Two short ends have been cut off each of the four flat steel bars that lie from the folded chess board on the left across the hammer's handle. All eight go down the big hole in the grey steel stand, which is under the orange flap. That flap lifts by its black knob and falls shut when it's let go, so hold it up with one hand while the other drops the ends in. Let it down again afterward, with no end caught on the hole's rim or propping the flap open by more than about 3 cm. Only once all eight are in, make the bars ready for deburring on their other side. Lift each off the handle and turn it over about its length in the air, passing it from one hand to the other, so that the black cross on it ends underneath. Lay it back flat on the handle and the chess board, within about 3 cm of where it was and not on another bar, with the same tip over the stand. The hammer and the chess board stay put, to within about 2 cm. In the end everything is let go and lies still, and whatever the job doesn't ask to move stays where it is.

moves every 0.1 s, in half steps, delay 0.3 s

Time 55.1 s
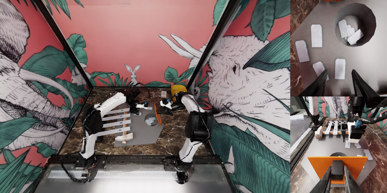C551 R524657340411544493492500600024 L485678353534594498490501401054

L480554497494500510500
L484552499495500509500
L484554499495500509500
L482552498494500510500
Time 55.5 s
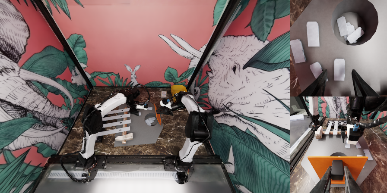C551 R524657340411544493492500600024 L484681352533594497489501401054

L482546498494500510500
L482542498495500509500
L482538498495500509500
L480536497495500509500
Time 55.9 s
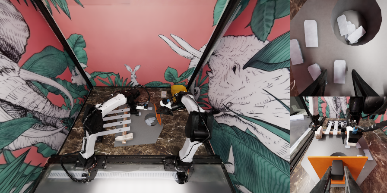C551 R524657340411544493492500600024 L485683352533594497489501401054

L482536496495500509500
L483532497495498509500
L488524497496498507500
L494510499
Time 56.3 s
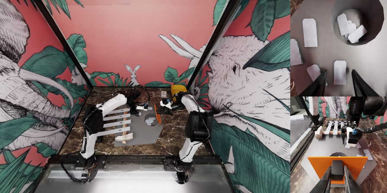C551 R524657340411544493492500600024 L484685352532595496489500401054

L496508500
L496508500
L496508500
L496508500
L496508500
L496508500
L496508500
L496508500
L497508501
L497508501
L498506499
L498506499
L498506499
L498506499
L498506499
L498506499
L498506499
L498506499
L498504499500500500481
L500500500500498500481
L498500496500498500460
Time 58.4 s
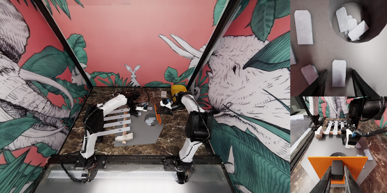C551 R524657340411544493492500600024 L483686352531595495489499401053

L499500494499500502464
L499500494497500501471
L500500493497500501471
L500500493497500501471
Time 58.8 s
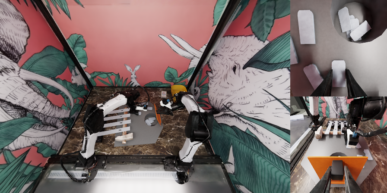C551 R524657340411544493492500600024 L483687353531595497490500401029

L499462494
L499424494
L525420483498494487490
L554420470502490471490
L580434458501486456490
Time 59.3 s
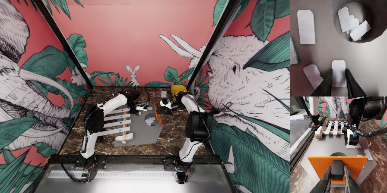C551 R524657340411544493492500600024 L483686353530595496490499401029

L603426455506486445490
L595418472511492448490
L597422480511492448490
L591426486511490448490
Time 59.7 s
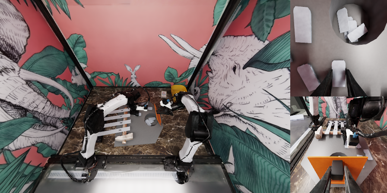C551 R524657340411544493492500600024 L486686349534594494498494400029

L588428484510490450490
L575430485508496456490
L574436482506500459490
L565440482507500462490
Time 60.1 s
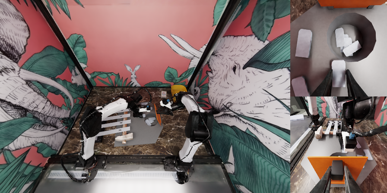C551 R524657340411544493492500600024 L493685346545589499504496400029

L559444480506500464490
L556448478507502466490
L552450476505504470490
L551454475503504472490
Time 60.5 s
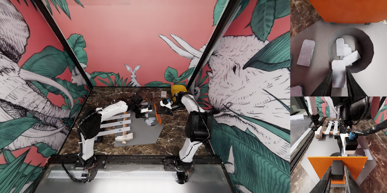C551 R524657340411544493492500600024 L499685346554584503509498400029

L547456473502504473490
L544458471501506475490
L537460471501506479490
L531460472500508481490
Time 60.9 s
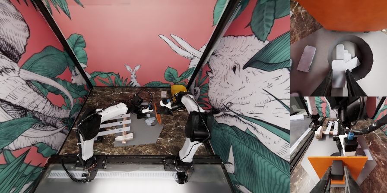C551 R524657340411544493492500600024 L503684345560580506512499401029

L526462474501508484490
L522462471500510486490
L521462473498510487490
L520462472498510487490
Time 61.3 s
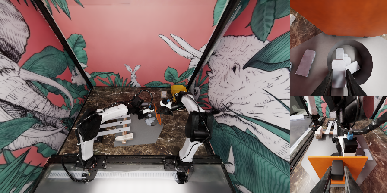C551 R524657340411544493492500600024 L506684345564577508513499401029

L517464476500508488490
L512464484502506489490
L508466498503502492490
L505466510507500493490
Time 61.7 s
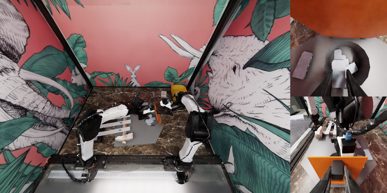C551 R524657340411544493492500600024 L507684342565576504510497401029

L505470515509498494490
L505476515508498495490
L506484513507498497490
L504490512
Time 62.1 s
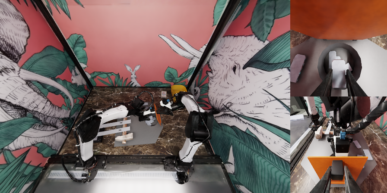C551 R524657340411544493492500600024 L508682340567574502508496400029

L504492512
L504496509
L502498508
L499502506
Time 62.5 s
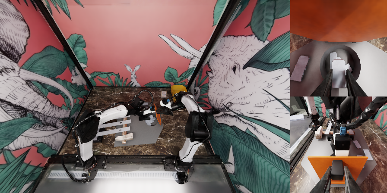C551 R524657340411544493492500600024 L508680340568573503508497400029

L498504503
L499504502
L499504502
hold
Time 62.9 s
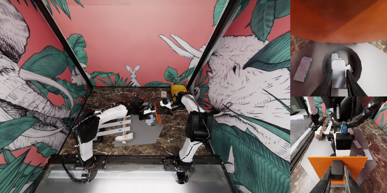C551 R524657340411544493492500600024 L509679341568573505508498400029

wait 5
L498502499498500499519
L498502499498500499519
L498502499497500501517
L498504499
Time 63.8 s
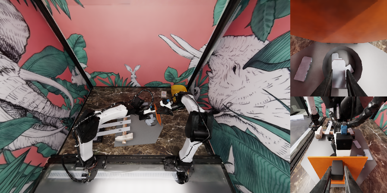C551 R524657340411544493492500600024 L509679341568573505509499400029

L498504499
L498504499
L471500513495496511507
L445496525495490520507
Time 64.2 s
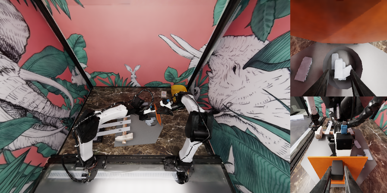C551 R524657340411544493492500600024 L509679341568573505509499400046

L431496532494488525500
L420506538493486531500
L417510538492488535500
L422514539492488535500
